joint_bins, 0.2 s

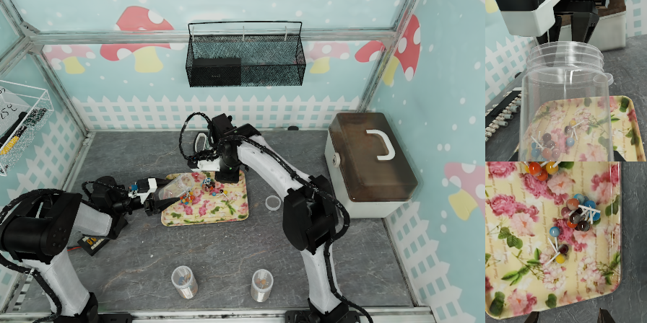R joints 34 119 111 -63 -4 -57, 396 -34 151, 24 23 -94, 97 -4 24, 34. L joints -6 107 32 69 66 21, 348 118 139, 32 -94 -5, -92 -30 -26, 54. Camera -123 -80 864, 63 -2 -78, -2 -100 1

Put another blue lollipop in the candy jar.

131 147 145 122 131 146 94 128 128 128 128 128 128 37
